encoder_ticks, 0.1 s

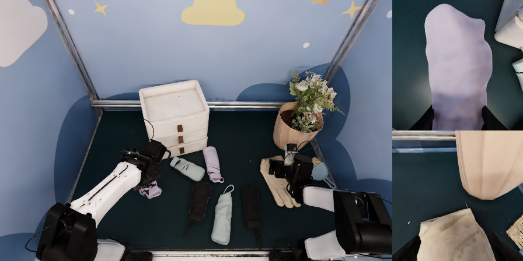R joints -3 86 25 28 0 -1, 376 -323 82, 84 -4 -53, -4 -100 1, 91. L joints -22 79 55 -54 -20 -53, 272 257 121, 32 25 -91, 55 -83 -3, 46. Camera -116 64 885, 64 -1 -77, 0 -100 1
2017,3025,2333,2370,2052,2041,91,1800,2944,2678,1438,1819,1444,46

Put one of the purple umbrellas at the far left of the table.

2017,3025,2333,2370,2052,2041,91,1900,2985,2688,1523,1872,1605,2
